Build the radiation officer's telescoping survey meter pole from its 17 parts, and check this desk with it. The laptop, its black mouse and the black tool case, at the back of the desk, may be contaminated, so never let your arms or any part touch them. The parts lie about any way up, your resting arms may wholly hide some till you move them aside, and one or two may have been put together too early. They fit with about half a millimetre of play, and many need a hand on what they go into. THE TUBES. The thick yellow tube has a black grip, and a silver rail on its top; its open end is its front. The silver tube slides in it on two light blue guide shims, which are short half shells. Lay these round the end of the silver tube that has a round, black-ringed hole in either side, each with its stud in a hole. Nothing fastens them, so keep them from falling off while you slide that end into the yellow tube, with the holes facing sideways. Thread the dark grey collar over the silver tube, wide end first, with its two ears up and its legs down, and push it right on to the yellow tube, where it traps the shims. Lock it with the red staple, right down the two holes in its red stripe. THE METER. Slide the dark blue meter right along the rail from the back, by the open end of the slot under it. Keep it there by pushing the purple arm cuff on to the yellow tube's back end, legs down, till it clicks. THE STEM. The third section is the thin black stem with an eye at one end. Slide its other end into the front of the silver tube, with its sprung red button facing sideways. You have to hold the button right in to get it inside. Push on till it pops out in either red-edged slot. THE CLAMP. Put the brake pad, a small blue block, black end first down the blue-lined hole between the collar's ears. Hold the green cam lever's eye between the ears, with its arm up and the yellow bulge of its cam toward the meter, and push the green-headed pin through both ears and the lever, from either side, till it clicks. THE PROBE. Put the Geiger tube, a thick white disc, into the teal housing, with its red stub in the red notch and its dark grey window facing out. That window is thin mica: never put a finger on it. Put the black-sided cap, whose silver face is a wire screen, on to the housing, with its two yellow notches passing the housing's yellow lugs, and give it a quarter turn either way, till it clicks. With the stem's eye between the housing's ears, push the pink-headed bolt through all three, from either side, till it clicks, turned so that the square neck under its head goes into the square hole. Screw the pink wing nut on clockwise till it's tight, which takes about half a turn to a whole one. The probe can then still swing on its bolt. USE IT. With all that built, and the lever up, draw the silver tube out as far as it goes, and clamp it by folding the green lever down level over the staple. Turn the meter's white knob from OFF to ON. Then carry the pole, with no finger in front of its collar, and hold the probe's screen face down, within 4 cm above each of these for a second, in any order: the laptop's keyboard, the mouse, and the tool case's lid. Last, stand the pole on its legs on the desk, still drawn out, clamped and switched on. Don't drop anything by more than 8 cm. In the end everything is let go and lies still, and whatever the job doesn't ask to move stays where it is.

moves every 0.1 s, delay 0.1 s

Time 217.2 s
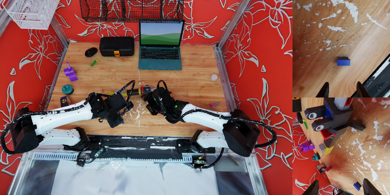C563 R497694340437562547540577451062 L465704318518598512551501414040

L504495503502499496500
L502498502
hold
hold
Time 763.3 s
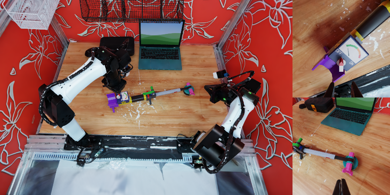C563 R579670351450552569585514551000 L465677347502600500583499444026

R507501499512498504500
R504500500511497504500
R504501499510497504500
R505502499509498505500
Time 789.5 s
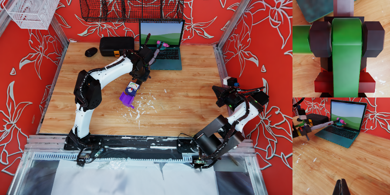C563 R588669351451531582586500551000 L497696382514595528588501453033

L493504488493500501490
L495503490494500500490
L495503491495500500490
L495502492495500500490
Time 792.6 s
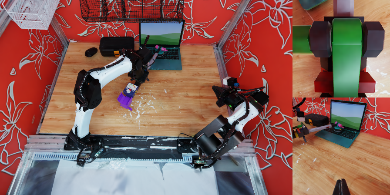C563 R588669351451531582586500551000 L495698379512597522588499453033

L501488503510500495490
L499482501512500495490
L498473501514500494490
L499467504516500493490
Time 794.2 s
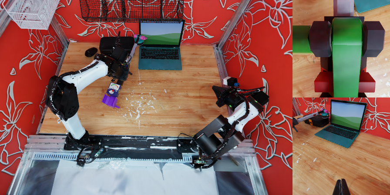C563 R588669351451531582586500551000 L467693384513591539594500467033

L467491503505499498490
L468492503505499498490
L469492503505499497490
L468492503505499498490
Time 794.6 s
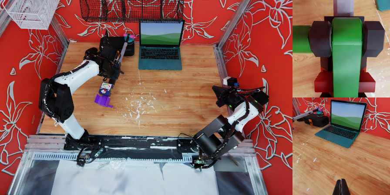C563 R588669351451531582586500551000 L455693385511591539596501472033

L471493503505500498490
L475493502505500498490
L481493502505501498490
L491493501505502498490
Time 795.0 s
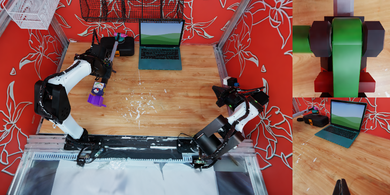C563 R588669351451531582586500551000 L443693386508591540597501478033

L494493501505503497490
L495493501505503497490
L493493501505502497490
L492493501505501498490
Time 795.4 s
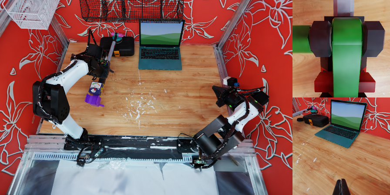C563 R588669351451531582586500551000 L440693387508591540598501478033

L493493501505502498490
L494493501505502498490
L494494501505502498490
L497494500505502498490
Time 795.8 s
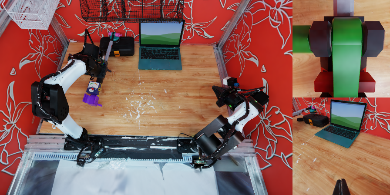C563 R588669351451531582586500551000 L437693387508591540598501479033

L500494500505502498490
L502493500505503498490
L503493500505503498490
L503493500505503498490
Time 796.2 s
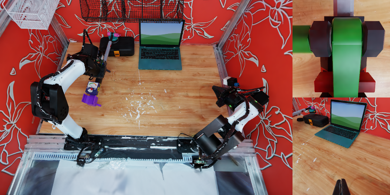C563 R588669351451531582586500551000 L435693387507591540598501480033

L503492500505502498490
L503493501505502498490
L502495503504501498490
L501498503
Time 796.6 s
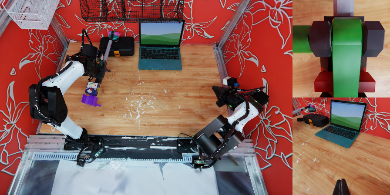C563 R588669351451531582586500551000 L436691387509590543598500478033

L500501502
hold
hold
hold
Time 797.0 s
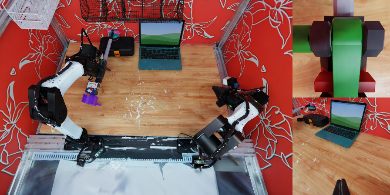C563 R588669351451531582586500551000 L436691387510589544597500478033

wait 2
L500502499497500501490
L500503499494500501490
L500503498492500501490
L500504498490501502490
L500505499491501502490
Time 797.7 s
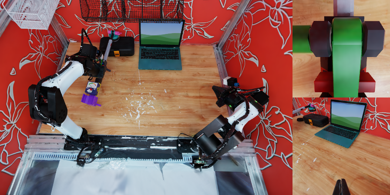C563 R588669351451531582586500551000 L436691387510590542597500478033

L500505499493501501490
L500506497494500501490
L500505498495500501490
L500504499495500501490
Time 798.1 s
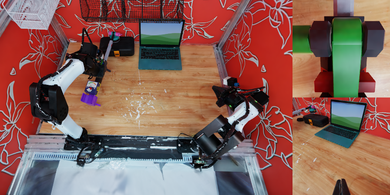C563 R588669351451531582586500551000 L436691387510591539597500477033

L500504499496500501490
L500504499496500501490
L500503498
L500502498
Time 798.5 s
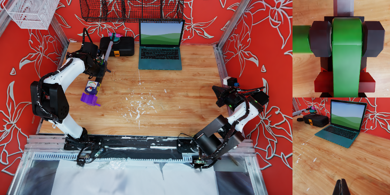C563 R588669351451531582586500551000 L436692387509593537597499477033

hold
hold
hold
hold
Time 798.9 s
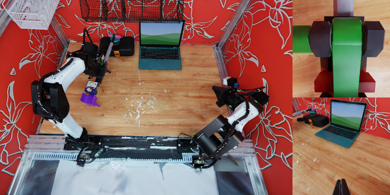C563 R588669351451531582586500551000 L436692386509593535597499477033

hold
hold
hold
hold
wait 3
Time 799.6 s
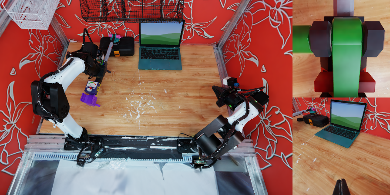C563 R588669351451531582586500551000 L436692386509593535597499477033

hold
hold
hold
hold
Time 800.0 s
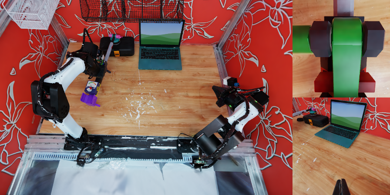C563 R588669351451531582586500551000 L436692386509593535597499477033

hold
hold
hold
hold
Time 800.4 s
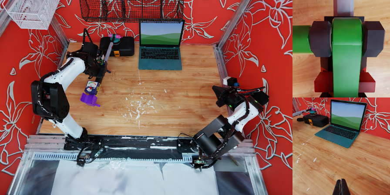C563 R588669351451531582586500551000 L436692386509593535597499477033

L500497502504500499490
L500494504509500498490
L491494503510500498490
L480494499510500498490
L469492494507500499490
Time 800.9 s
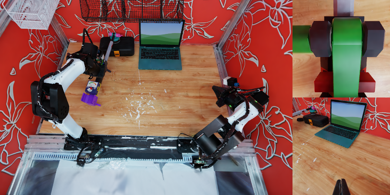C563 R588669351451531582586500551000 L435693387510592539597499477033

L463491494506500500490
L464492493505501500490
L467495491504503499490
L470497489504504498490
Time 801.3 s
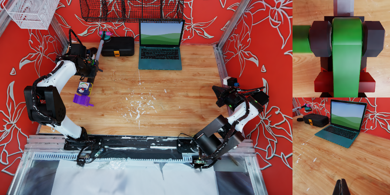C563 R588669351451531582586500551000 L422692387507590542598501481033

L470497489503505498490
L471497489503505499490
L471496489503505499490
L472496488503505498490
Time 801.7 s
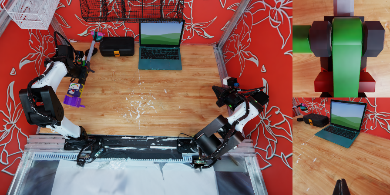C563 R588669351451531582586500551000 L410692385507590543598501482033

L473497487502506498490
L476497488502506497490
L481497489502506497490
L487497492502506497490
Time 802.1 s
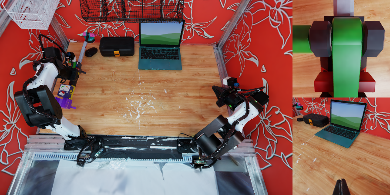C563 R588669351451531582586500551000 L397692383506590543598502482033

L496497496502506496490
L499496498502505496490
L499496500502505496490
L498497500502504496490
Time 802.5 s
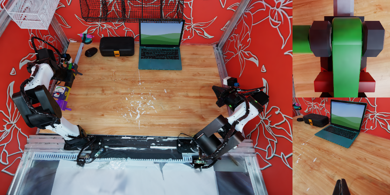C563 R588669351451531582586500551000 L393692381506590543598503480033

L496498500502503496490
L497499499502503496490
L498500499502503495490
L498499499502503495490
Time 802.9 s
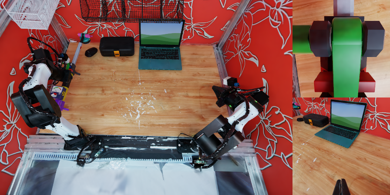C563 R588669351451531582586500551000 L390691380506590543598503480033

L500499500502503495490
L503499501501503495490
L506499502502503495490
L508499502502503495490
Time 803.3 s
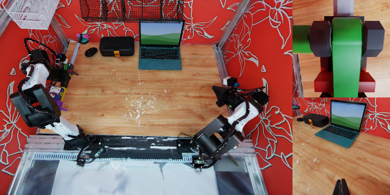C563 R588669351451531582586500551000 L387691380506590543598503480033

L508499501502503495490
L508499501502503495490
L507499501501502496490
L505500500501501497490
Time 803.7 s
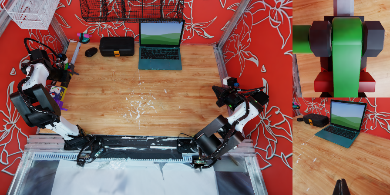C563 R588669351451531582586500551000 L388691380508589544598502478033

L502500500
hold
hold
hold
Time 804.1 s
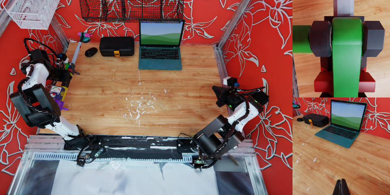C563 R588669351451531582586500551000 L389691381511589545597500477033

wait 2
L500504499497500500490
L500508498495500501490
L499510497494500501490
L499511497493500502490
L498509498493500503490
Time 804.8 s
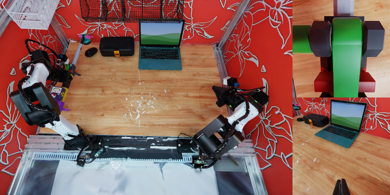C563 R588669351451531582586500551000 L390693380512590541597497478033

L497509498493500504490
L497507498494500505490
L498508497493501505490
L499508496492501504490
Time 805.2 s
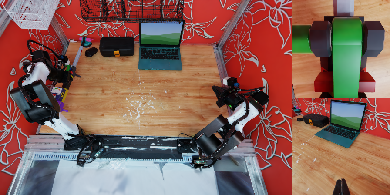C563 R588669351451531582586500551000 L389696380511592537598497478033

L499507497493501504490
L499506496494500504490
L499504496495500504490
L500502496496500503490
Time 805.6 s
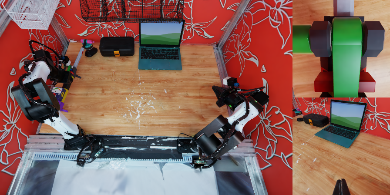C563 R588669351451531582586500551000 L389697380510593534597497478033

L500502496496500503490
L499502496496500503490
L499502496496500503490
L499502497497500502490
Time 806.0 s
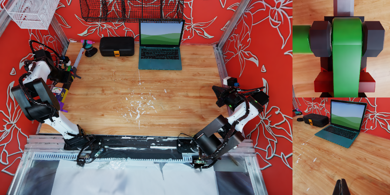C563 R588669351451531582586500551000 L389697379510594533597498478033

L500502497
L500501498
hold
hold
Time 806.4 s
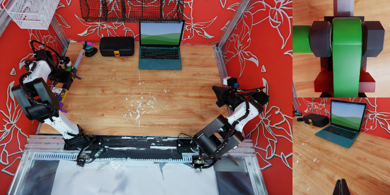C563 R588669351451531582586500551000 L388698378508595531597499478033

hold
hold
hold
hold
hold
